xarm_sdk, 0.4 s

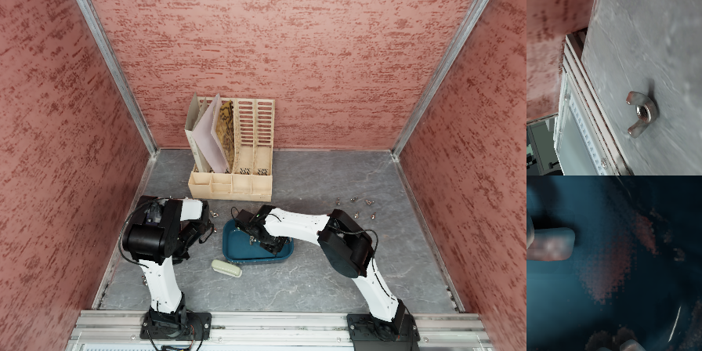R 273 -14 25, 31 -33 -89, 77 -46 44, 13. L 157 388 67, -47 71 -53, 28 -45 -85, 15. Camera -135 51 896, 63 0 -78, 1 -100 0
right.set_servo_cartesian([273.3, -14.5, 25.3, 153.8, 6.8, 56.2])
right.set_gripper_position(124)
left.set_servo_cartesian([157.2, 388.4, 67.4, -121.9, 0.4, 33.1])
left.set_gripper_position(144)

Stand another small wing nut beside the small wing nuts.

right.set_servo_cartesian([273.8, -14.9, 25.0, 153.5, 6.9, 56.2])
right.set_gripper_position(0)
left.set_servo_cartesian([156.9, 390.3, 69.4, -121.0, 0.2, 32.8])
